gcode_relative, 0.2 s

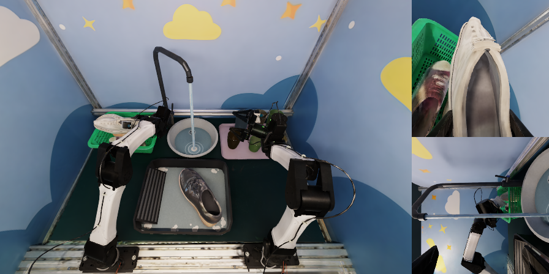R 466 -184 261, 47 88 0, -2 1 -100, 96. L 543 306 165, 41 88 -26, 71 -13 69, 59. Camera -59 -40 794, 63 -3 -77, -2 -100 2

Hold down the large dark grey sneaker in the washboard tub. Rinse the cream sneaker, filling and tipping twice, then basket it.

T1 G91 G1 X0.0 Y0.0 Z0.0 A0.0 B0.0 C0.0 S96.0
T2 G91 G1 X0.8 Y0.0 Z-4.8 A-0.4 B-0.1 C0.2 S18.7
